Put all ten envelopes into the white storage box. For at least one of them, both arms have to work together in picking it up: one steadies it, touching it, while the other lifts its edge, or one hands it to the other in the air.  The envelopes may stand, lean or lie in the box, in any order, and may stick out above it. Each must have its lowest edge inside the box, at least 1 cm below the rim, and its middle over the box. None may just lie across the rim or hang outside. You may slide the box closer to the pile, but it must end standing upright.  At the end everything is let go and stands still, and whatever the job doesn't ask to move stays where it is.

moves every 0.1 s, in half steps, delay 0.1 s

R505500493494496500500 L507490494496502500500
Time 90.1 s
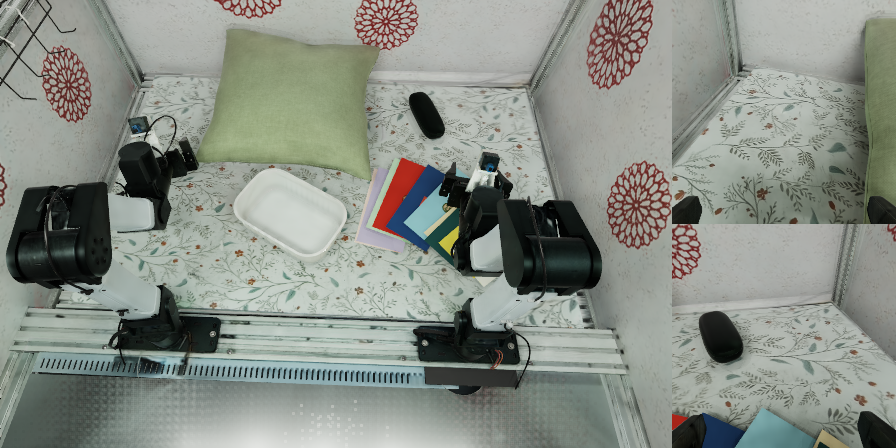C561 R579683388523516596597499477094 L401681406483530594598494520093

R510502485488494497500 L512482485491506501500
R525502465474484494494 L528452468479514505500
R533508449460476493494 L542426454470520505500
R537526435444468490491 L563420445458528507500
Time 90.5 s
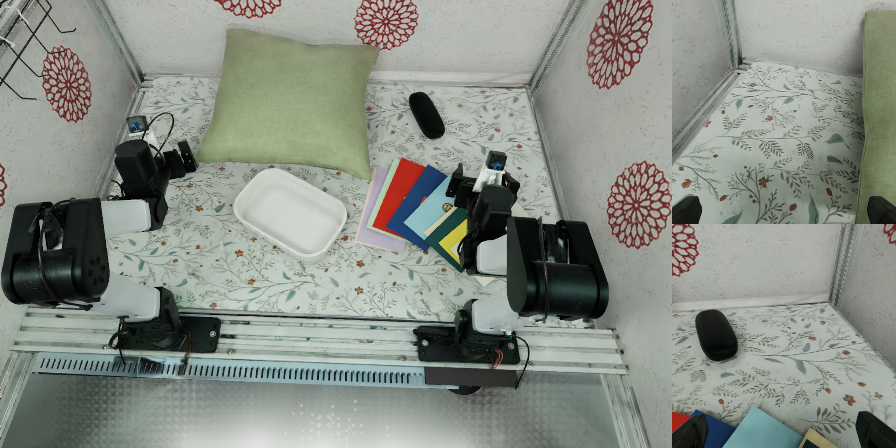C561 R584679385522519596597497478090 L402677403485535592598495518093

R525546430430460492494 L579442432445534508500
R516562427421454494492 L593490423430536509500
R510568420417450497495 L600518415420536511500
R504564413420448501492 L610534412420534511500
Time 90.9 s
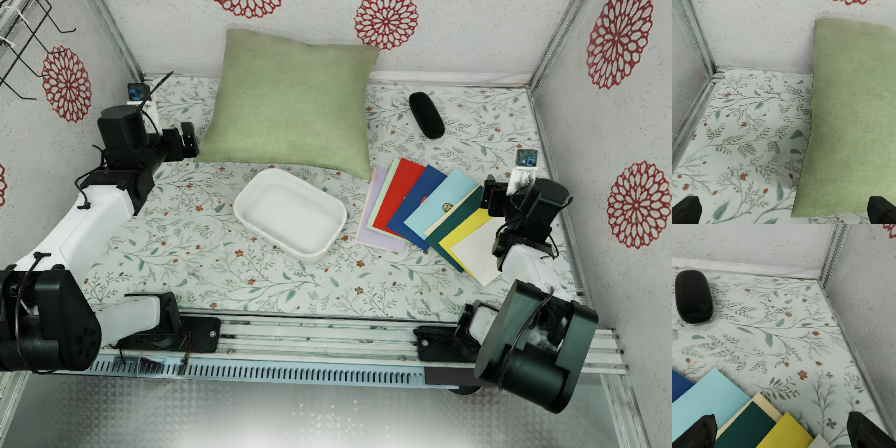C561 R595677377516541590598485489079 L415659397498548588600500503093

R502554408424448502494 L610532412426532514500
R498552407426448501492 L609536416428528514500
R495546403428448502494 L603534418431524516500
R493544403431450501492 L601524424436522515500
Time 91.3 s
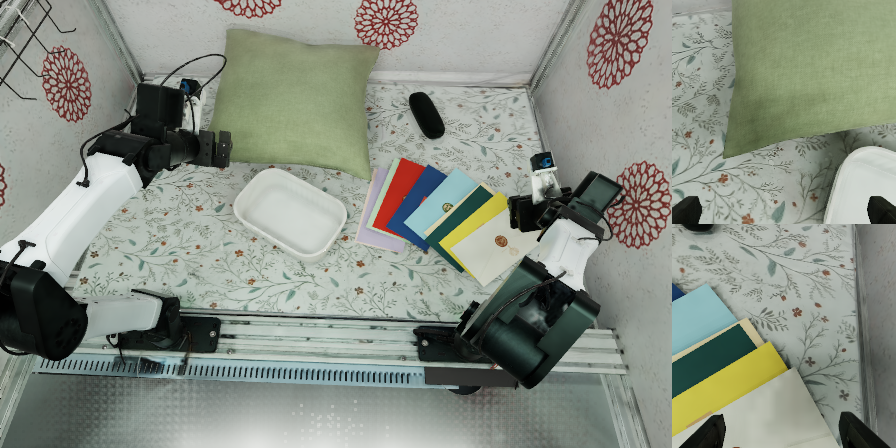C561 R604682366505570571598481512069 L437661388512574566598502479093

R494542401433452501494 L599516425438522514500
R495544399434454499492 L598510427440520515500
R497546398432456499494 L599508425440522515500
R497548398434458498492 L597508424441522513500
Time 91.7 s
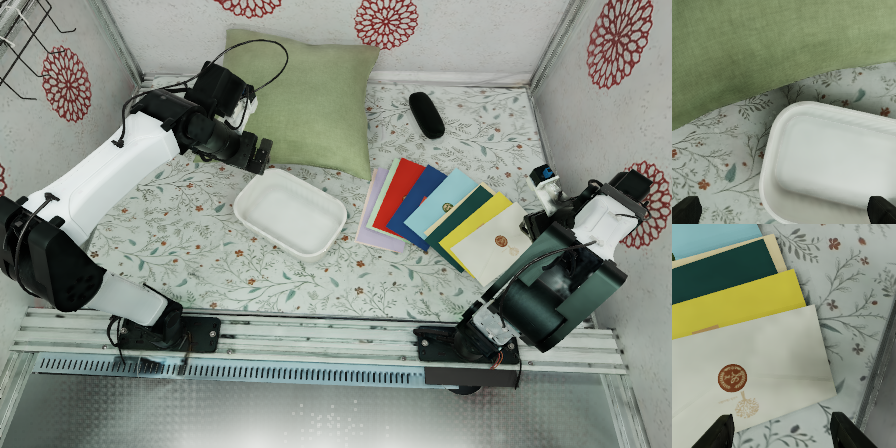C561 R607687355495588547592487536059 L457661380516590541593501464093

R499546400435462496495 L590508424442522511500
R495536416447470498495 L563508434451516511500
R493526431458476498500 L538506442461510511500
R492512454471484502500 L510504454473504509500
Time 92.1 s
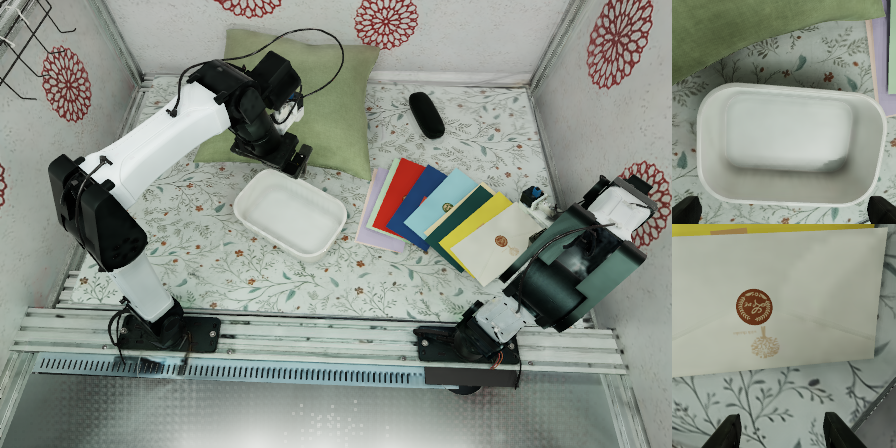C561 R609694344493598520584495554051 L474662374516597518588494452093

R491504468481490503500 L496502466482500508500
R487500478487494506500 L493502476487500506500
R486498481491496507500 L494502483490500504500
R484498485493498508500 L497502486492500503500
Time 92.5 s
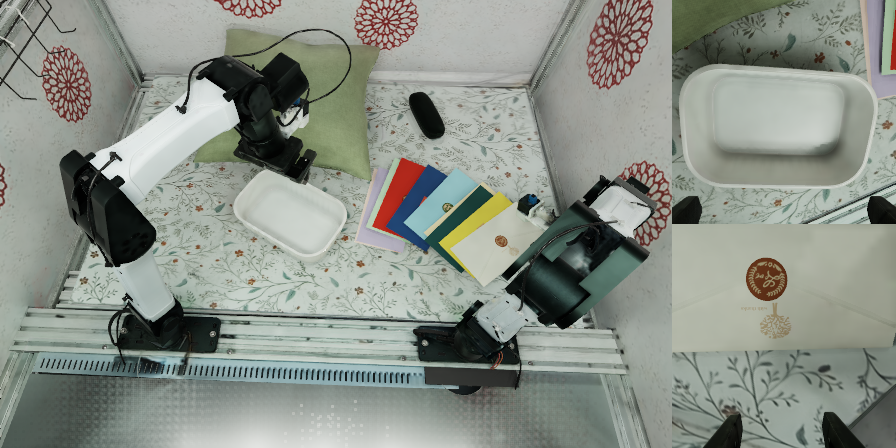C561 R610695341495599513582497558051 L474662370514598511587493452093

R484498485493498508500 L498502488493500502500
R485498488493500508500 L497502490
R488498491496500505500 L498500493
R493500495 L499500497
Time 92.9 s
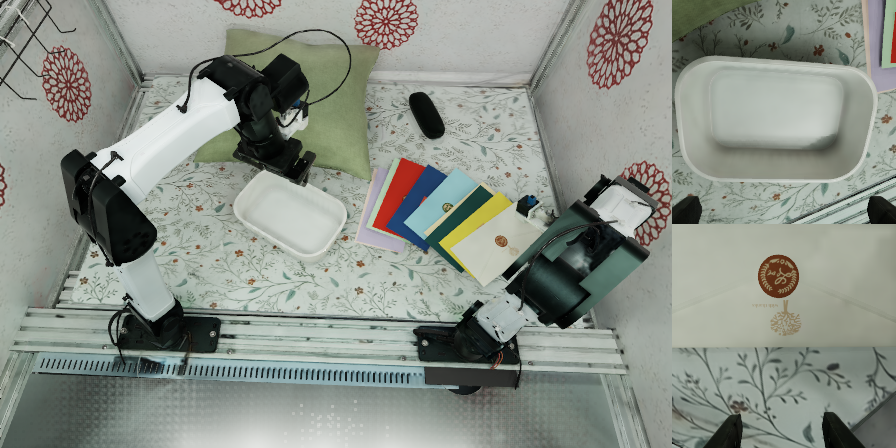C561 R609695339492599511581500559051 L474662369513599508587492452093

R497500497
hold
hold
hold
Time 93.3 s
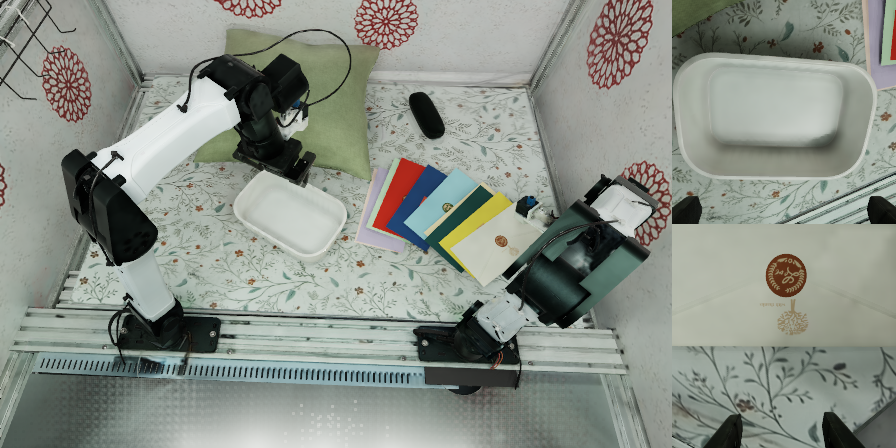C561 R608695339491599510581501559051 L474662369513599508587492452093

R505534498480500486500
R509566495462502472500
R508580497465502475500
R513574494478506480500
R522552498493510484500
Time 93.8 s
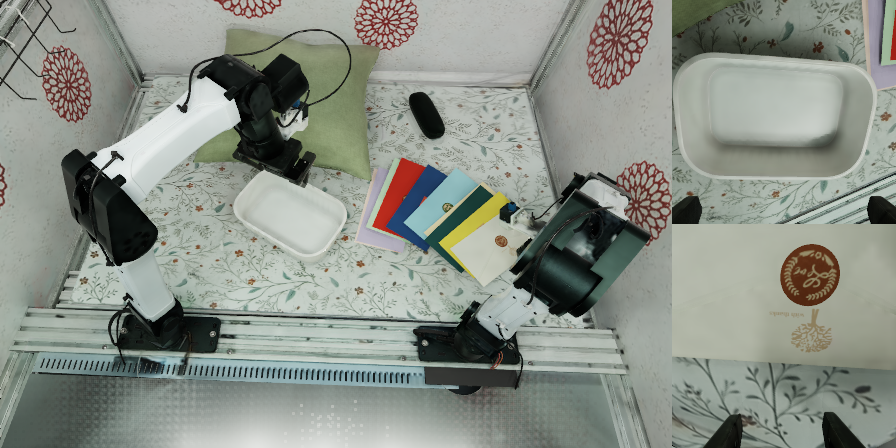C561 R606703338498600494578505562051 L474662369513599508587492452093

R521540506501508487500
R512532509501506492500
R508528507502506494500
R505520504501506496500
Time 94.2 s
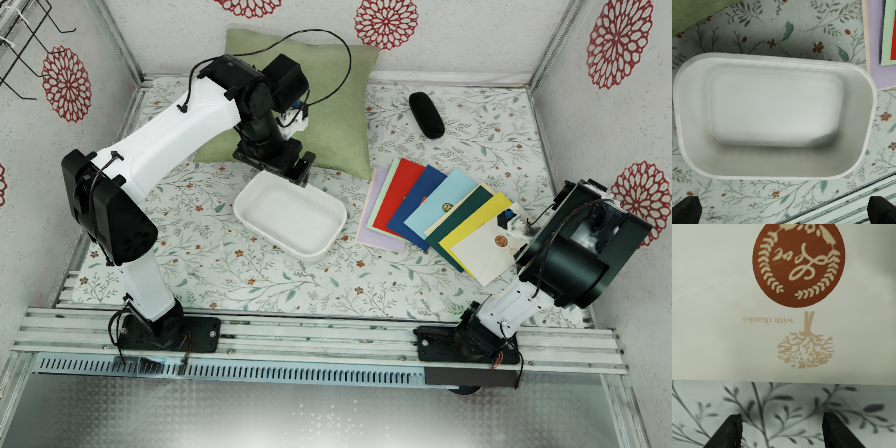C561 R608708338502600493580503560051 L474662369513599508587492452093

R503514503
R501512503
R501512503
R501512503
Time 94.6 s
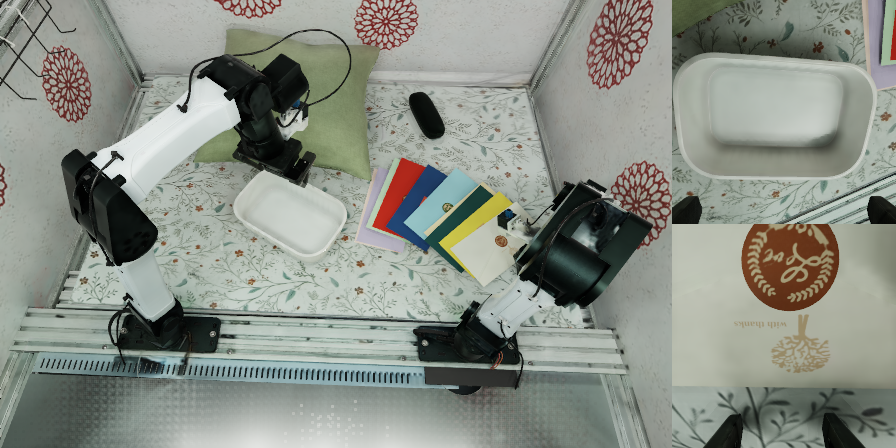C561 R609709338502600493581502559051 L474662369513599508587492452093

R501512503
R501512503
R500512500
R500512500
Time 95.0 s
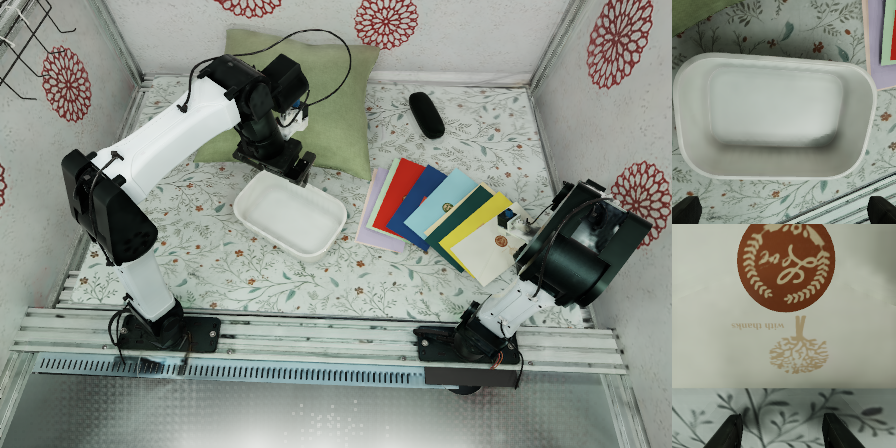C561 R609709339503600493582502558050 L474662369513599508587492452093

R500512500
R500512500
R500512500
R500512500
R493512508
R485512516
R473510530
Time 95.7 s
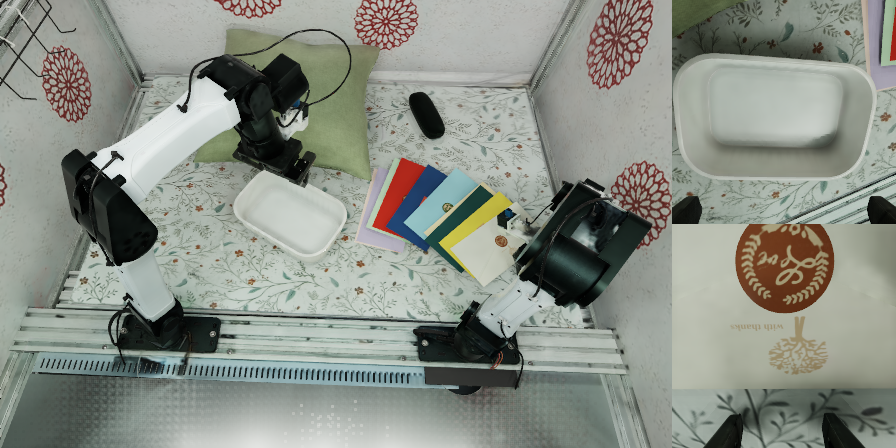C561 R609709339504600492582502557050 L474662369513599508587492452093

R461510543503496503500
R447510557506492507500
R440508564507490509500
R432508568508492512500
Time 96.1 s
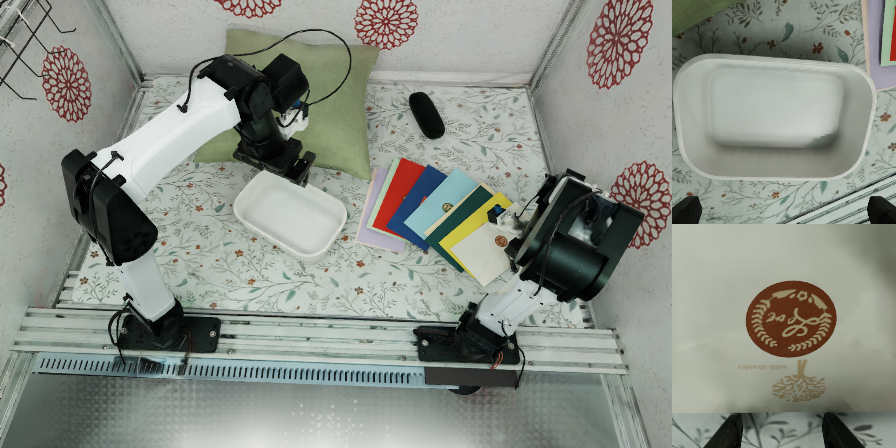C561 R605709343509599489579499561050 L474662369513599508587492452093

R429510571509492514500
R426510572509492514500
R426508572509492514500
R423508570510490517500
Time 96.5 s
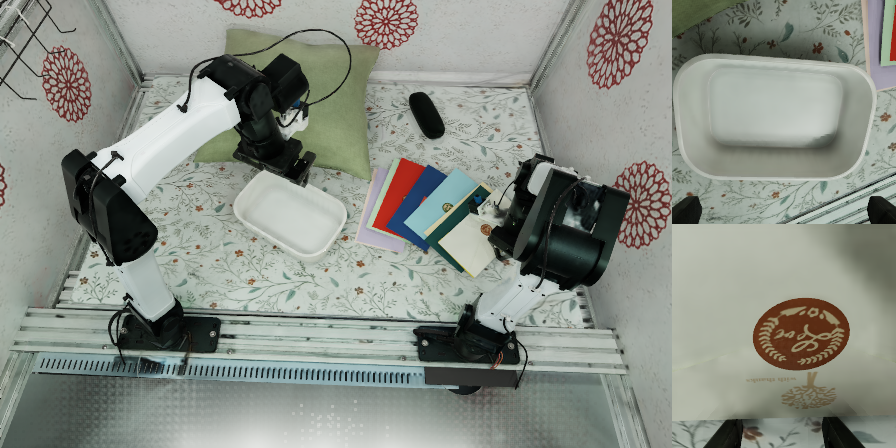C561 R598709351512599488574499567050 L474662369513599508587492452093

R421508570510488517500
R419510569510486517500
R416510566509484516500
R415510563506482517500
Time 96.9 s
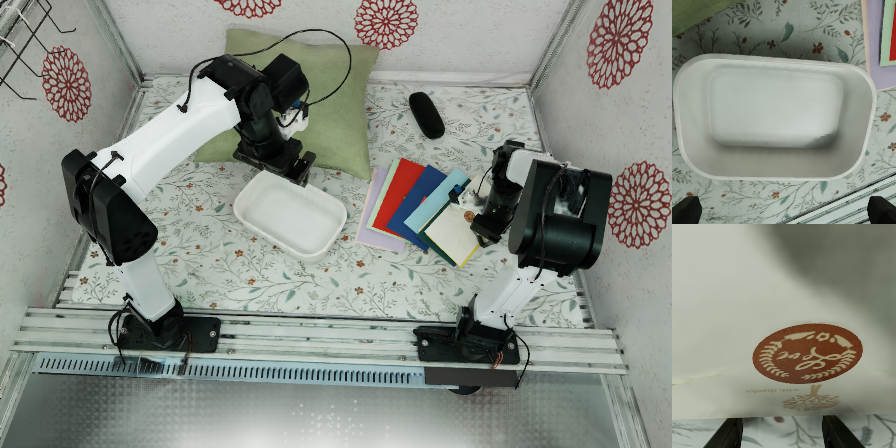C561 R589709359513599490567499574050 L474662369513599508587492452093

R414512560506482517500
R413512558506480517500
R411512555503478519500
R408514552503476519500
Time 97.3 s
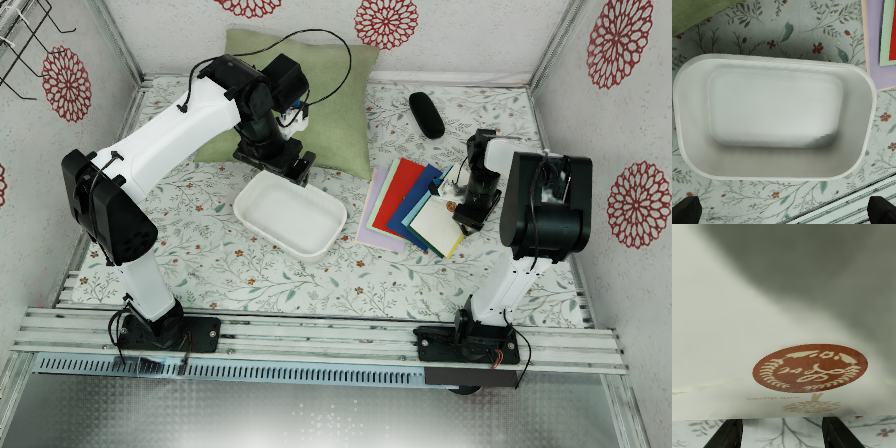C561 R580708367514599492558498581050 L474662369513599508587492452093

R407514549502474518500
R405514544502470518500
R401516543499468519500
R404516537499468519500
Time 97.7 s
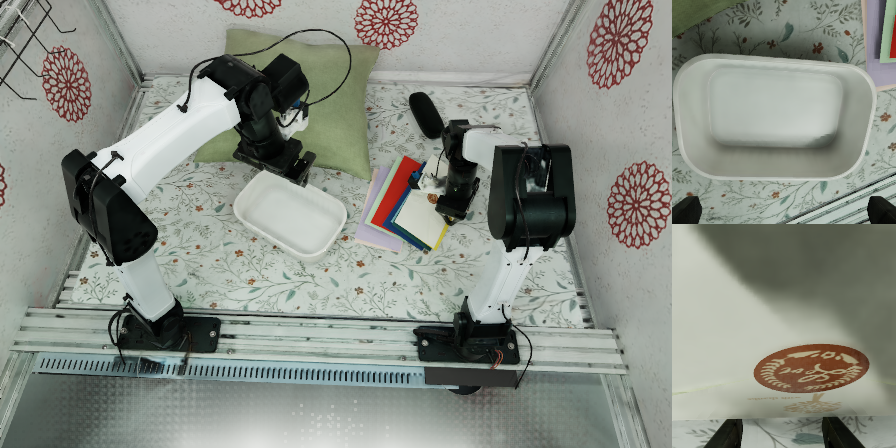C561 R570708374515599494547498588050 L474662369513599508587492452093

R405516533499466519500
R414516526499470519500
R422514523499474519500
R440516515497482518500
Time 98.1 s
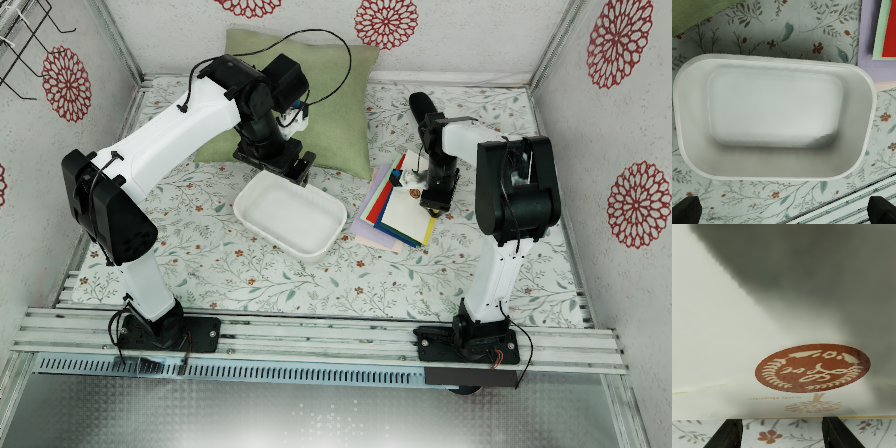C561 R561707379516599497535497594050 L474662369513599508587492452093

R453516509497488518500
R462516504495492517500
R464516505495492517500
R464516505495492517500
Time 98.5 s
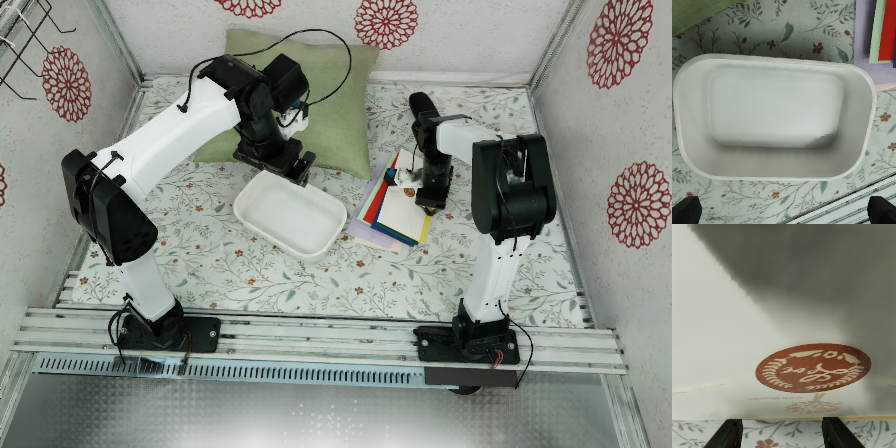C561 R559707380515599497532498595050 L474662369513599508587492452093

R464516503497492518500
R464516503498492516500
R464516503498492516500
R464516503497492518500
R464516503497492518500
R464516503498492516500
R464516503498492516500
R464516503497492518500
R476512501497492518495
R486506497498492516495
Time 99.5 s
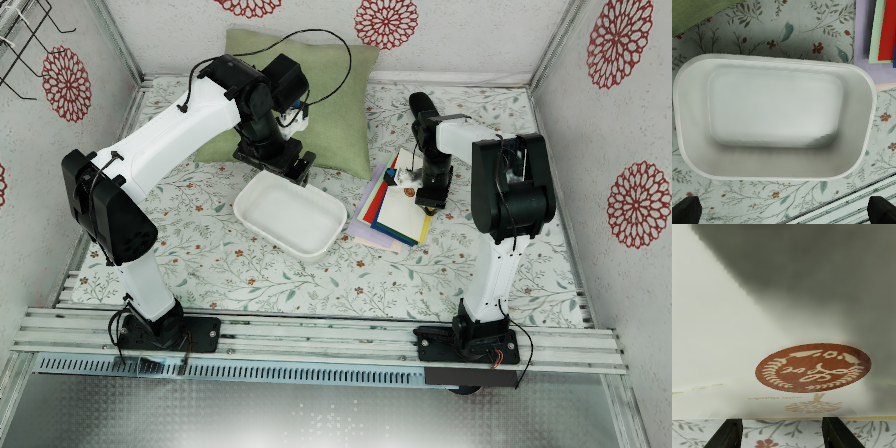C561 R559707380515599497532498595050 L474662369513599508587492452093

R509488488498494516485
R529472481498494516488
R528440479496506520481
R525406480496518520487
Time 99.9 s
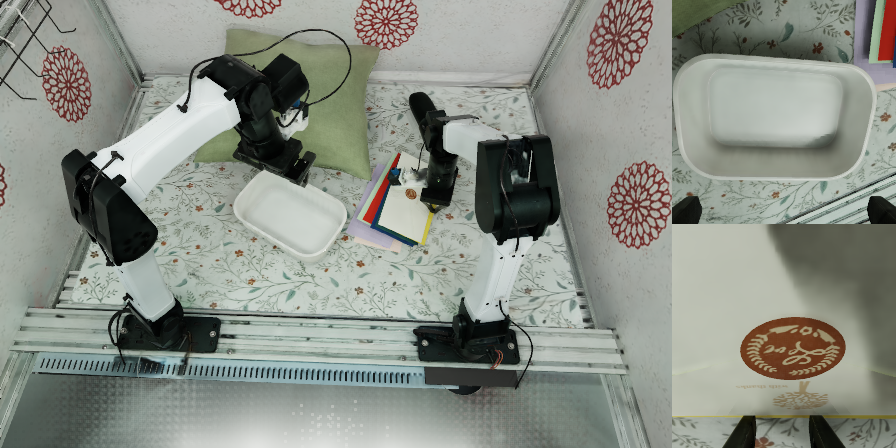C561 R562707380511599497532499595032 L474662369513599508587492452093

R505402487496542526489 L512506503500498500500
R493410491496562533495 L525512508
R485436483492580538494 L557530518500492496500
R481450477486588540500 L588542528498488493500
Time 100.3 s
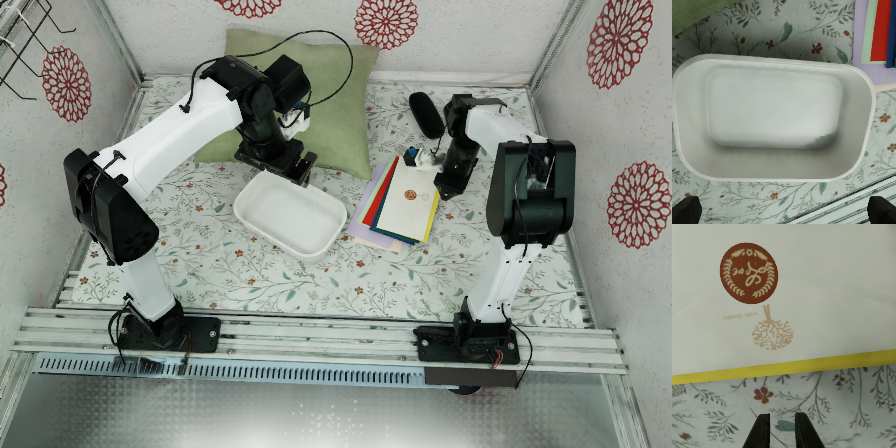C561 R565697380500600496550504586017 L475664369513599507588492452093

R476458480488592541494 L612548538501484487500
R470460488493594540500 L624548545501480486500
R467464491495596541500 L624548545500478483500
R465470490495596541500 L625550543500478483500
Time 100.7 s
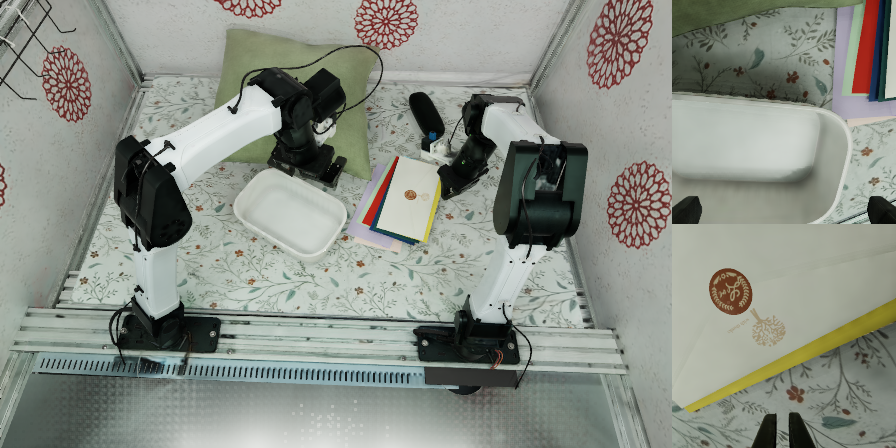C561 R564695378481598494581519555010 L491673374514599506590490457093

R465478495496596542500 L617552540500478483500
R465482501498596542500 L613554536498478482500
R467482506500594539500 L607554534498480484500
R469480513502590538500 L601554532498480484500
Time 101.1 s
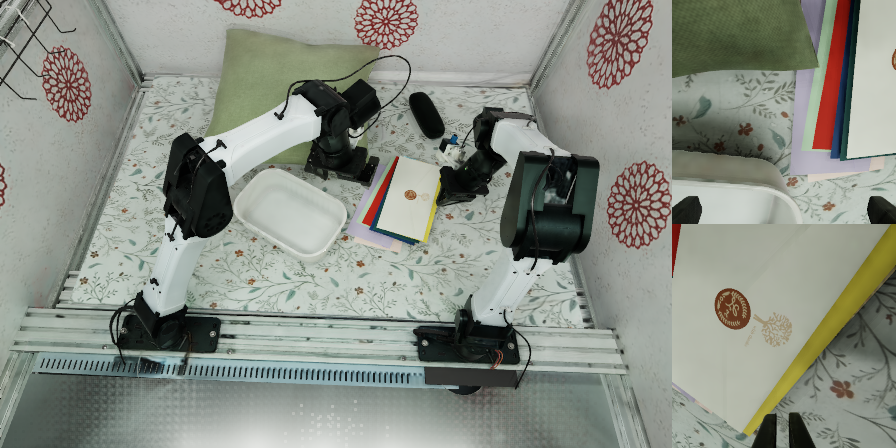C561 R560697373465594501593535511010 L508684379519598507593484466093

R474476522505572530490 L580544525499484487500
R481474525507556524490 L560532517500488489500
R490472526508536518500 L537514510499492491500
R493472523510520513500 L525500508500494494500
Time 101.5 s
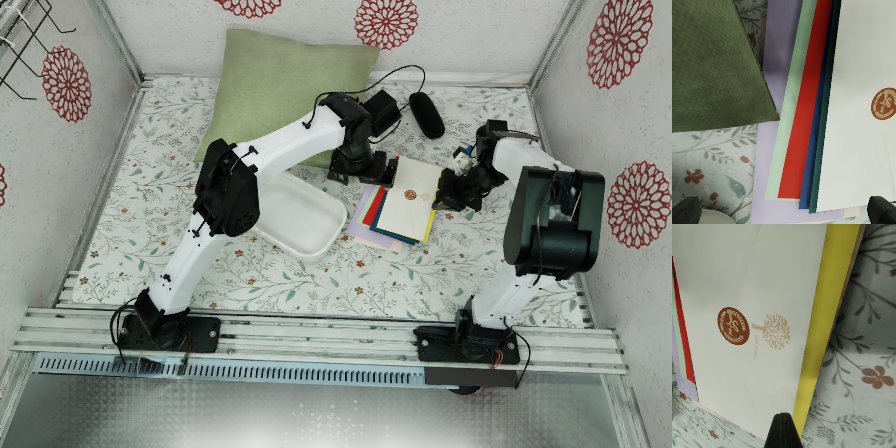C561 R557697373457590512587544478000 L519692383523597507594480472093

R497472518510510508500 L517496505500496494500
R497474512510506506500 L514498503
R496476509509502506500 L511502500
R497476507509502506500 L509502499
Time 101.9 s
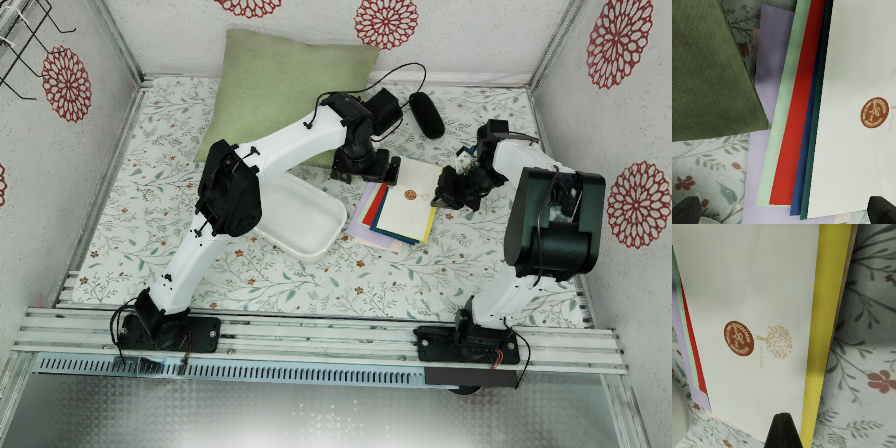C561 R557697374456589515584546473000 L520691384525597508594478474093

R497478507509500504500 L508502501
R500484506506500502500 L508502501
R500492504 L506502500
hold
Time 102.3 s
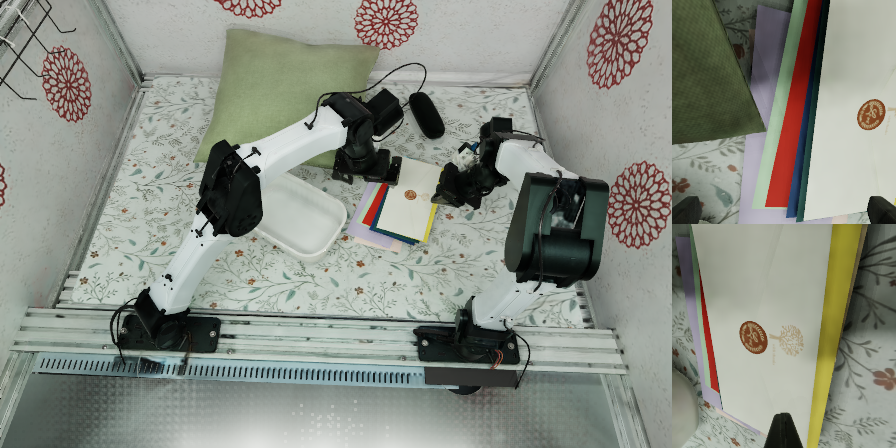C561 R556694375455587519583549474000 L521692384526596508594477474093

hold
hold
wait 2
R522520483496498505500 L502524494501506498500
R541542461489496511500 L506548485500512496500
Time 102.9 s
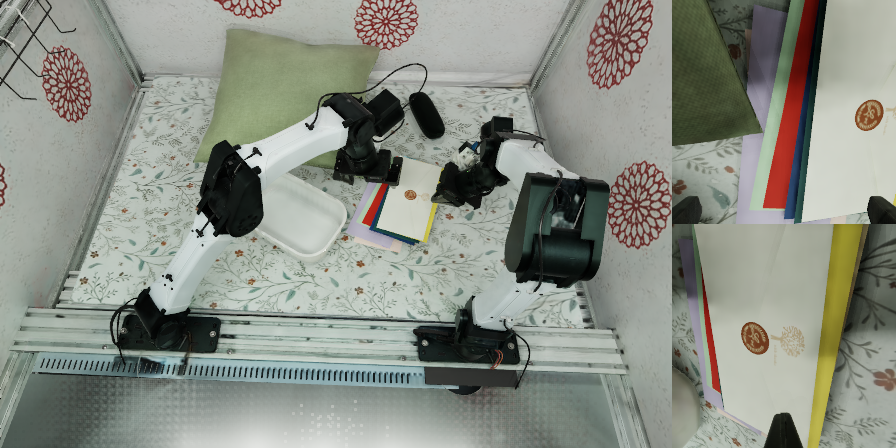C561 R557694375454587519583550474000 L522692384526596508594477474093

R540564460487494510500 L507568483498512495500
R518580460486492507500 L513556488500510489500
R492574471491490505500 L525528501505508483500
R484562485499490504500 L526518504507506483500
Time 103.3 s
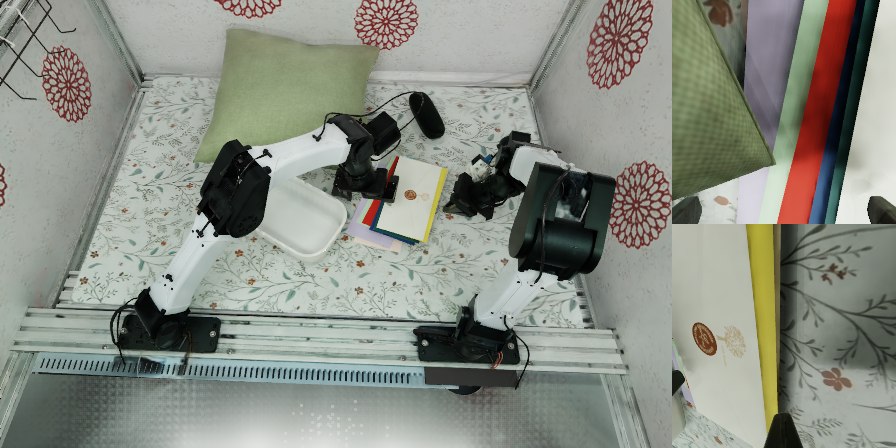C561 R564701371451586516580551470000 L521706381525597503593477473093

R481544499502492501500 L527506502505504487500
R473534502502494501500 L529508498504504491500
R472522500 L531510493503504493500
R474520494 L524512488
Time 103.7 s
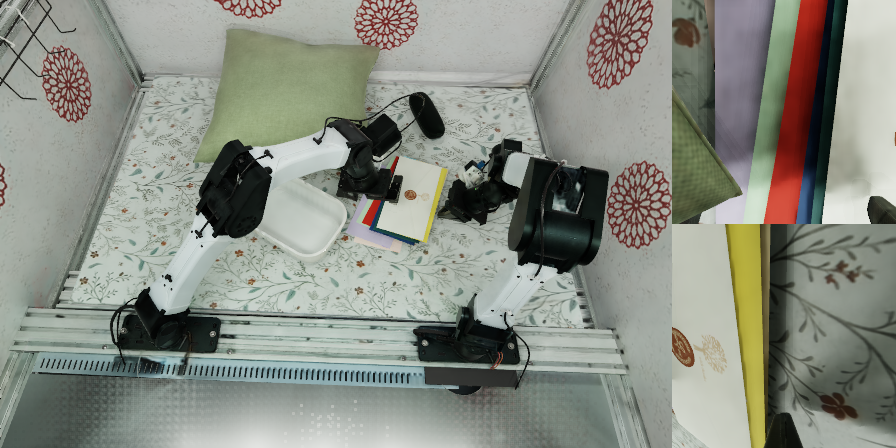C561 R562706372451586516581552474000 L525706381531595505591472471093

R481516493 L522512489
R482516491495500502500 L521512491499502502500
R485516490495500502500 L516512491
R486516486493500502500 L513512490
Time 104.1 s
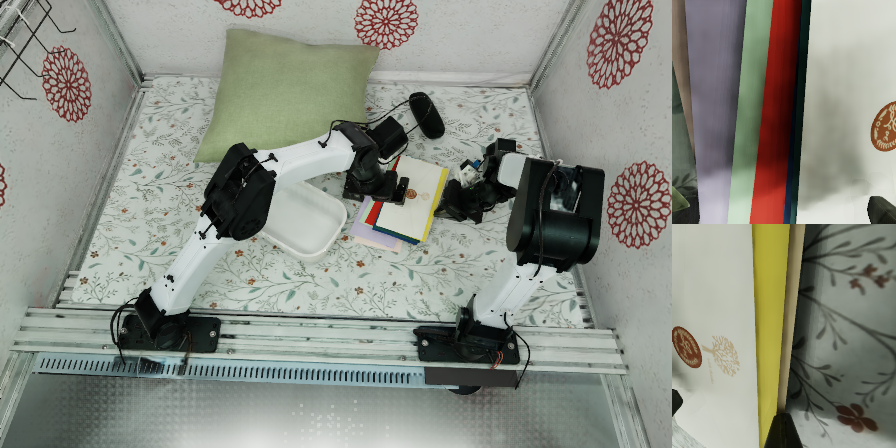C561 R560706373451585517581552474000 L529706381532594506591471469093

R489516485493500502500 L502514490
R489516485493498502500 L498514493
R489516485493498502500 L497514492
R489516485493498502500 L497514492
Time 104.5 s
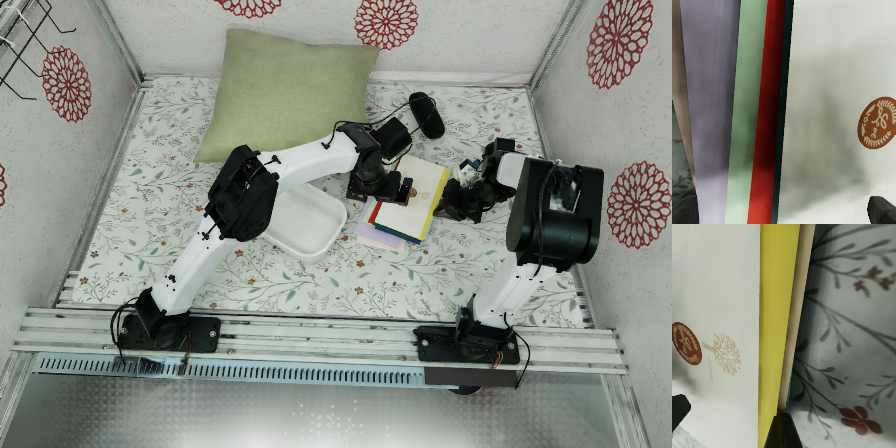C561 R560706373451585517581552474000 L530706380532594506591471469093

R491516486493498502500 L497514492
R496512490 L497514492
R498506493 L497512492
L496512494
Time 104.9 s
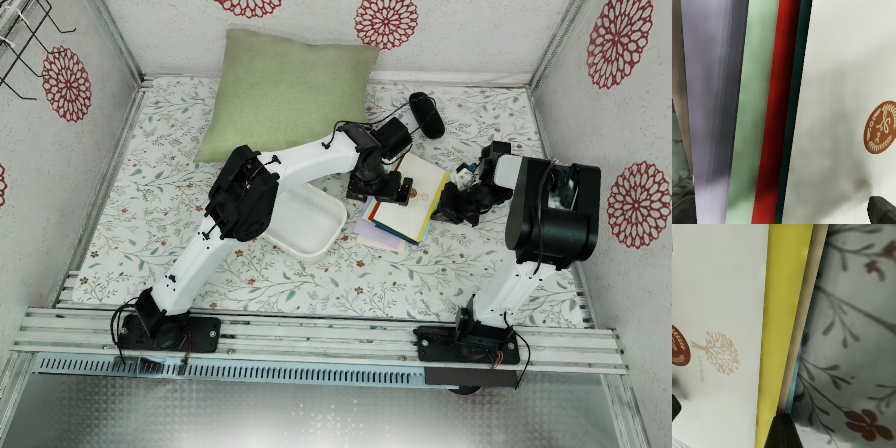C561 R558708371450586514581552473000 L530706380532594506591471469093

L497512492
L496512494
L496512494
L496512494
L496512494
L496510494
L496510494
L496510494
L496510494
L496510494
L496510494
R509486495500500500514 L496510494
R519474490500500500507 L496510494
R514458493502500501507 L496510494
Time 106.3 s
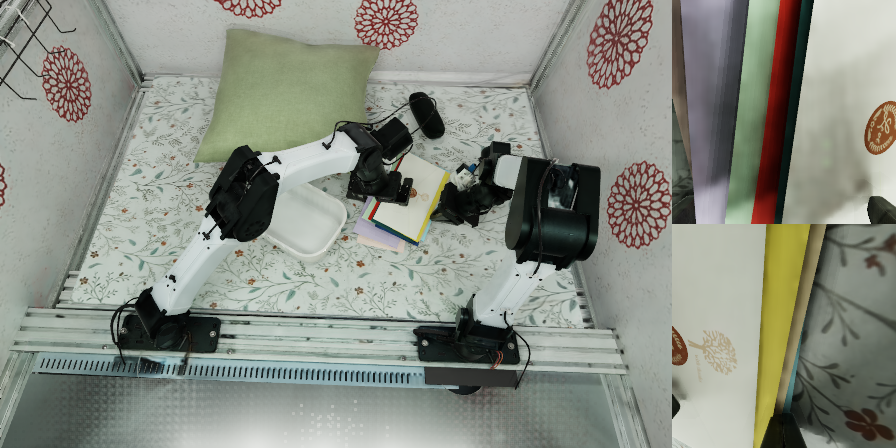C561 R558708371450586513581552473006 L530706380532595507591472469093

R509444499 L496510494
R489444513507498498500 L496510494
R470452522507498498500 L496510494
R467476519 L496510494
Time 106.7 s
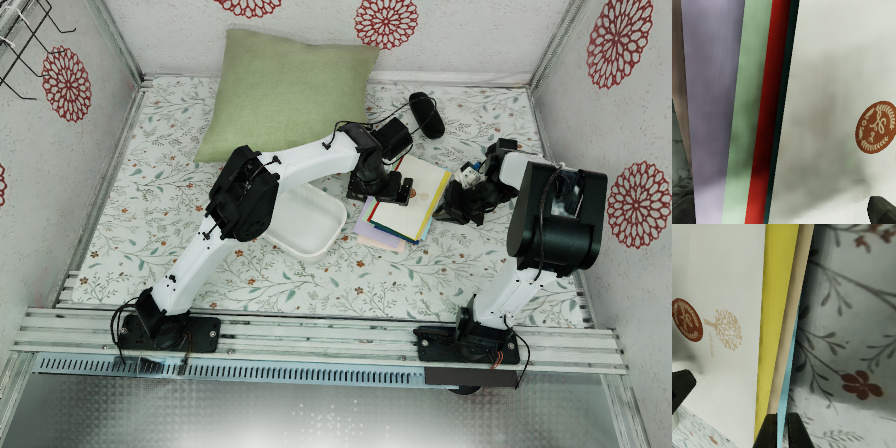C561 R559704370450585513581552472009 L530706380532595507591472469093

R469494518 L496510494
R488506519504504500500 L496510494
R499516519507504498500 L496510494
R504526512 L496510494
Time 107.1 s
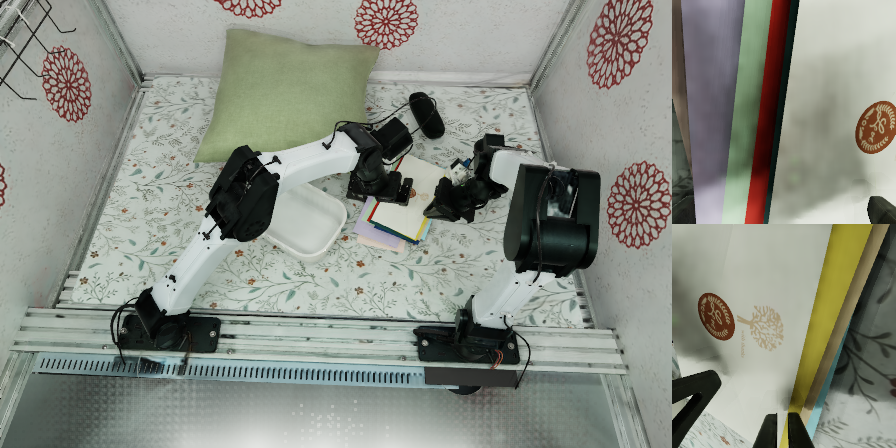C561 R554703370449585512581552473009 L530706380532595507591472469093

R507530509 L496510494
R506522511 L496510494
R507510514 L496510494
R506504513 L496510494
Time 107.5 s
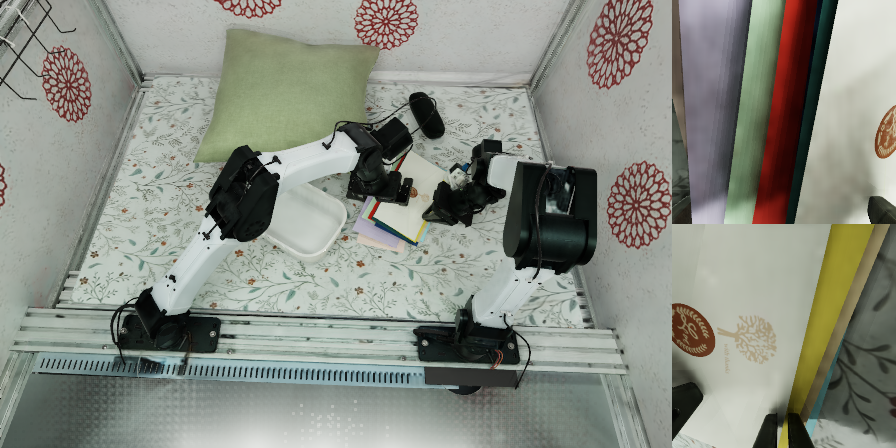C561 R554706370449585512581552473009 L530706380532595507591472469093

R506504513 L496510494
R506504513 L496510494
R506504513 L496510494
R504504510 L496510494
R505504509 L496510494
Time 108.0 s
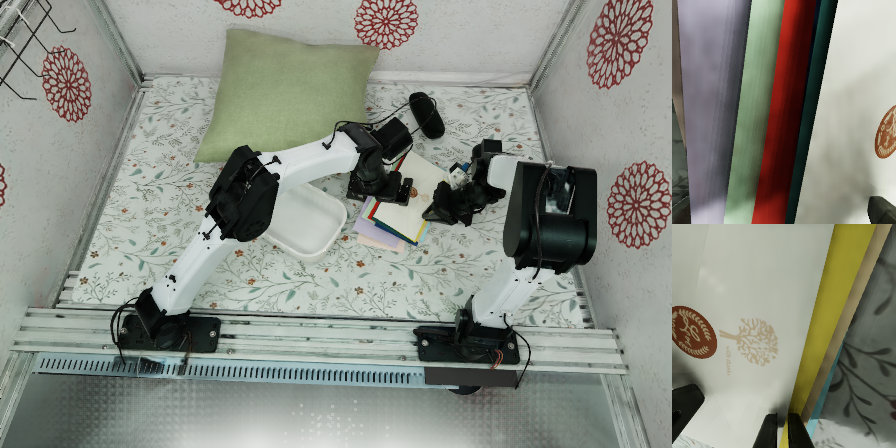C561 R554706370449585513581552473009 L530706380532595507591472469093

R505504509 L496510494
R504504506 L496510494
R504504506 L496510494
R504504506 L496510494
R504504506 L496510494
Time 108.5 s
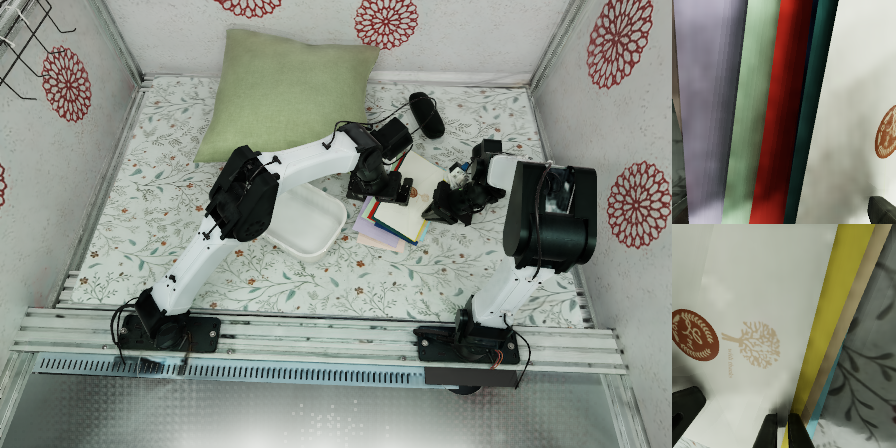C561 R554706371449585514581553473009 L530706380532595507591472469093

R505504504 L496510494
R505504504 L496510494
R505504504 L496510494
R505504504 L496510494
R505504504 L496510494
R505504504 L496510494
R505504504 L496510494
R505504504 L496512494
R506506507 L497514492
R506510507 L499514491
R506512507 L502516490496500505500
R504514506 L507516488
R505516504 L514514486
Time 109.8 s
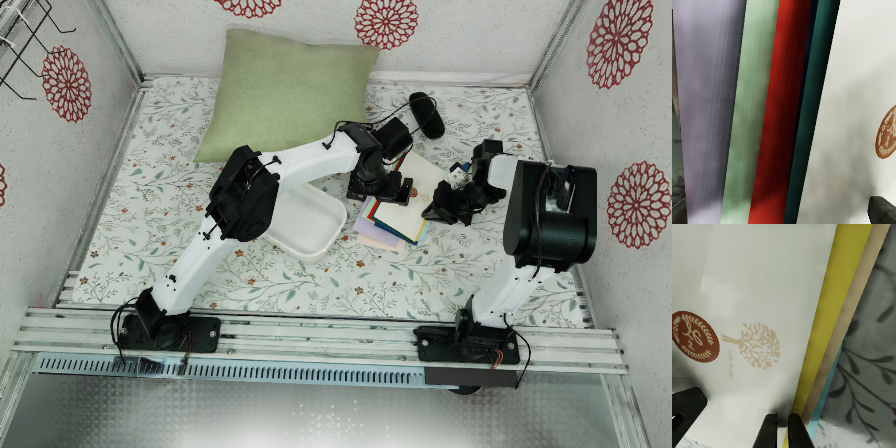C561 R554707371448584514580554473009 L530706380532595506591472469093

R505518504 L517510483
R506516502 L523506481498500499500
R506516502 L530494479497502492500
R504516501 L535482477496502488500
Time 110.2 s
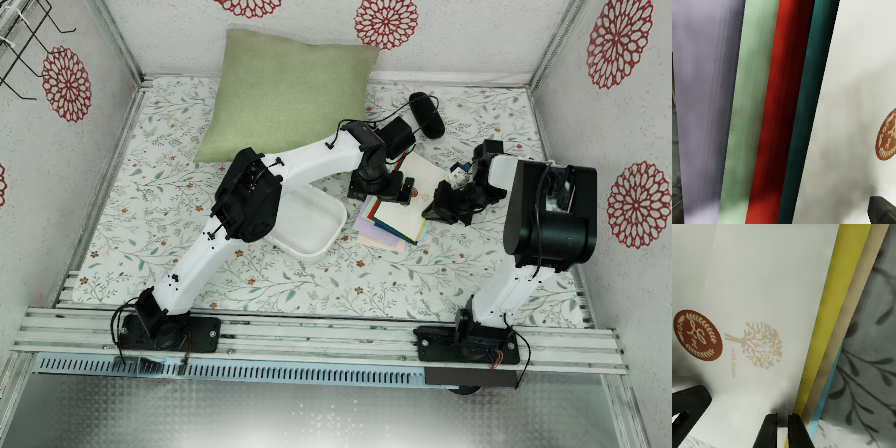C561 R554707371447584514579555473009 L530706381530595506592473470093

R506514502501498498500 L539466479493504480500
R506512500502498501500 L541448478490504470500
R509512499503498503500 L541432478489504463489
R510512497505496504500 L542416476487504456489
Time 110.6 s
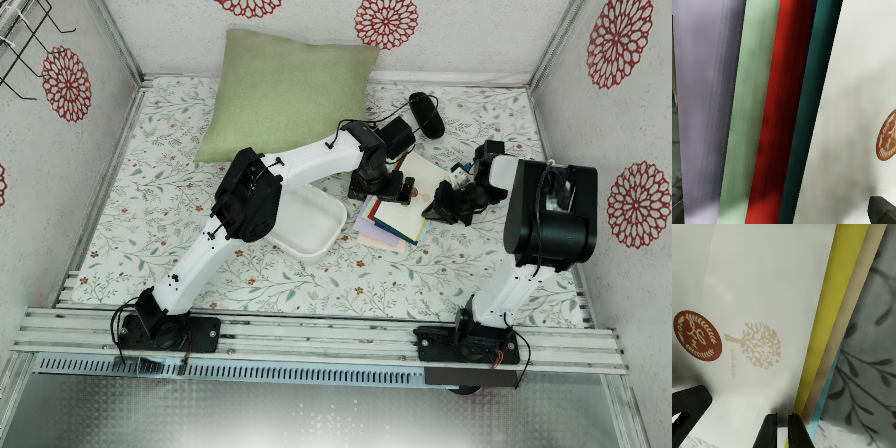C561 R554706372446583515578556472009 L531706380531595505592472471091

R509510495503496503500 L541400478486504454485
R510510491501496503500 L542386482489504452491
R509510488499496502500 L547376484491504451487
R508508484499496504500 L552366488496504451492
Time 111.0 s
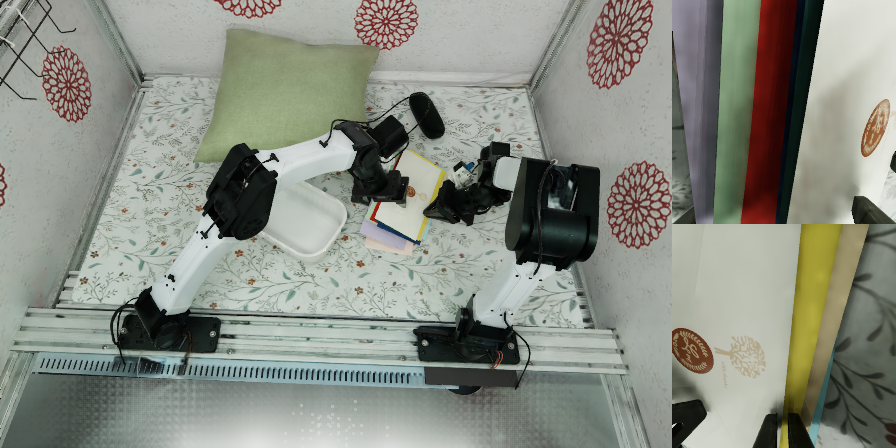C561 R555707373443580518576560475009 L532705377539592497589461475074

R507506481498496506500 L558366495501502455490
R506506479498496506500 L561372498504502458494
R504506478495496507491 L566382501510500463492
R503504477494496509491 L572392503515500467495
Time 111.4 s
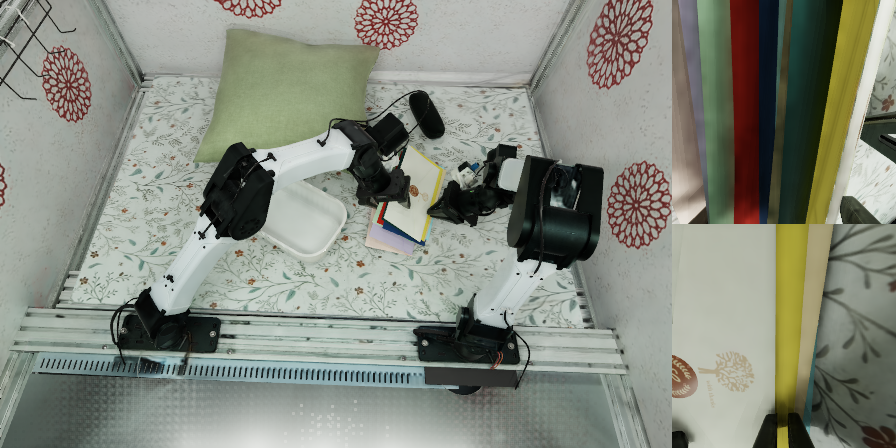C561 R557707373441578521575562476005 L536701374547588490585452479061

R496502477493496506500 L573414505517500472489
R494498478493496506500 L569436510517500479491
R491498479492496503500 L554452515516500483495
R489498478492496503500 L535468520514498486487
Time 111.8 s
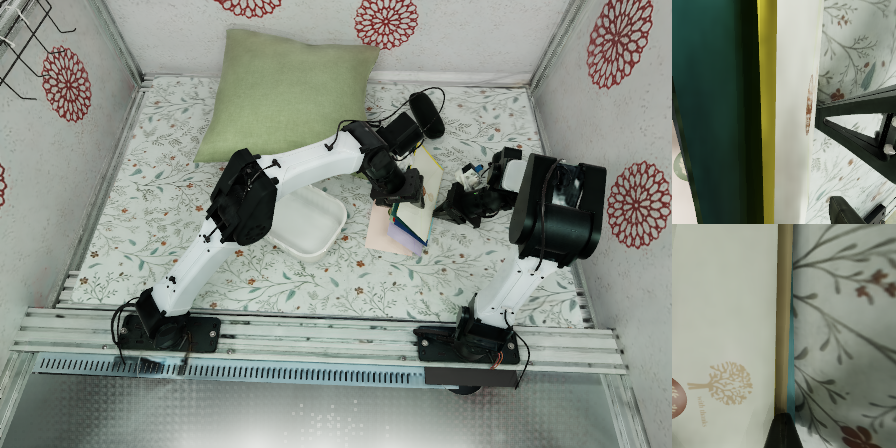C561 R559708373441578522574563476000 L544697371552585491582447477050

R489498478492496503500 L523468524513498488487
R489498478492496503500 L523464529516496487493
R488498480492496503500 L526464527514496486500
R488498480492496503500 L524470527514496486485
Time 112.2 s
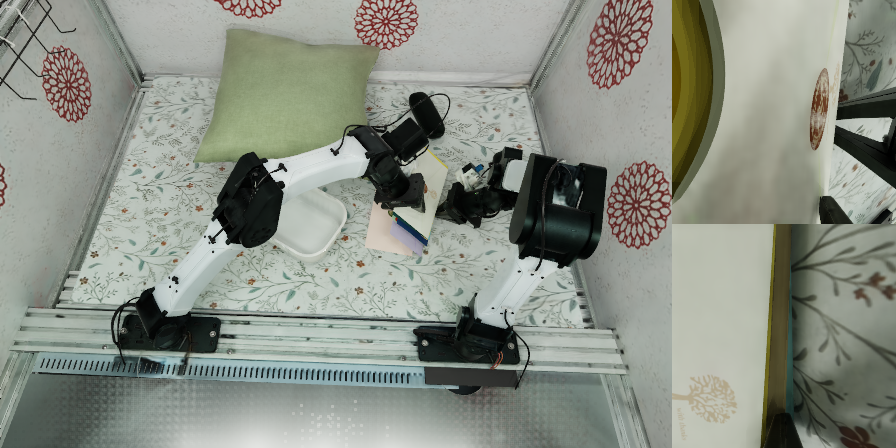C561 R559708374441578522574563476000 L545699370551586491582448475039

R488498480492496503500 L522476526513496488485
R488498480491498505500 L522482526511494489488
R485498479491498505500 L515490527507490492492
R485498479491498505500 L513486527506490491479
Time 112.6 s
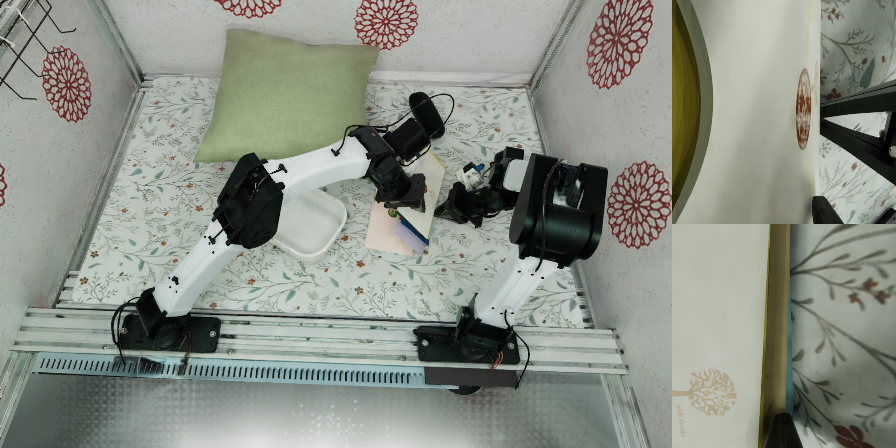C561 R560708374441578522574563477000 L546698370551585492581449471031

R485498479491498505500 L510484528506490491479
R483498478491498505500 L511484526504488491481
R483498478491498505500 L511484526504488491481
R483500478491498505500 L511484526502488490482
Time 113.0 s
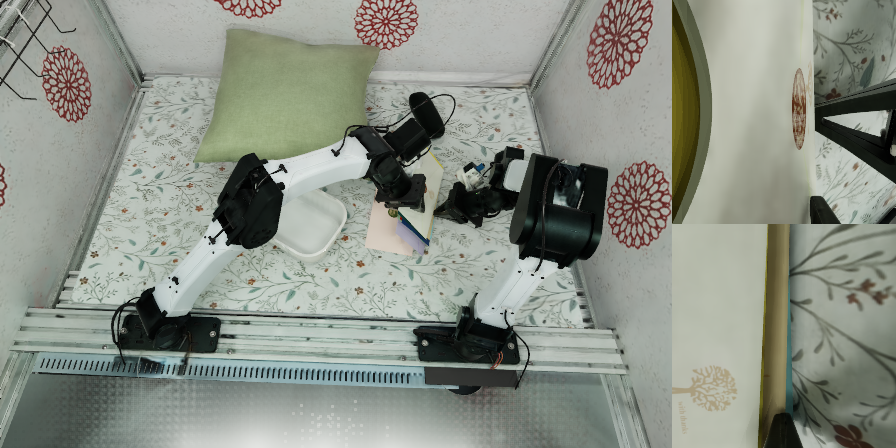C561 R560708374441578522574563477000 L546698370551586493581449469028

R483500478491498507500 L511484526502488490490
R483498478491498507500 L511484526502488490490
R483498478491498507500 L511484526502488490490
R483498478491498507500 L511484526502488490490
R483498478491498507500 L511484526502486490490
R483498478491498507500 L511484526502486490490
R483498478491498507500 L511484526502486490490
R483498478491498507500 L511486526501486492490
R483498478491498507500 L510486528501486492490
R483498478491498507500 L510486528501486492490
R495490474490496503514 L507474524501486492490
R508480469491496501507 L503460525501486492490
R527466464490498498506 L491442507503488497490
